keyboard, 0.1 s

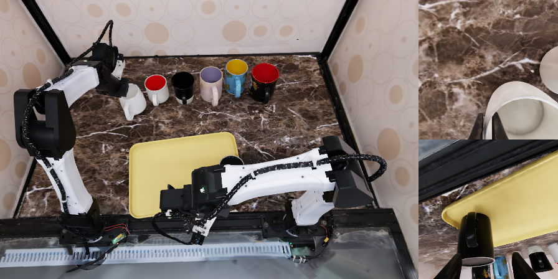R 6 690 227, 5 92 38, -94 -8 33, 54. L -339 738 644, -4 88 47, 99 11 -13, 8. Camera 821, -1 86 51, 100 1 0

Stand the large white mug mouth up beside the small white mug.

L> f3 s2 x8
